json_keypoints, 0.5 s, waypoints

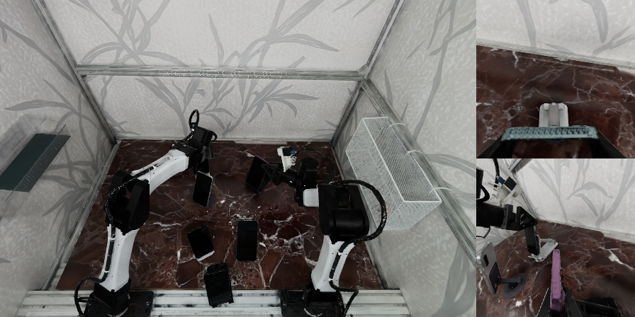R 461 -177 153, 60 79 -14, 71 -60 -36, 11. L 552 104 144, 74 13 -66, 19 -98 2, 71. Camera -116 -47 886, 64 -2 -77, 0 -100 2
{"right": {"points": [388.8, -271.7, 169.3, 449.7, -167.6, 158.6, 472.1, -186.6, 147.4]}, "left": {"points": [462.5, 89.4, 223.3, 560.0, 59.7, 145.3, 543.1, 149.3, 143.3]}}

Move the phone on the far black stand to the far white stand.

{"right": {"points": [391.0, -270.3, 152.3, 455.0, -169.2, 138.4, 469.2, -181.2, 131.0]}, "left": {"points": [463.9, 87.3, 202.1, 559.5, 64.8, 122.8, 544.8, 141.6, 121.9]}}
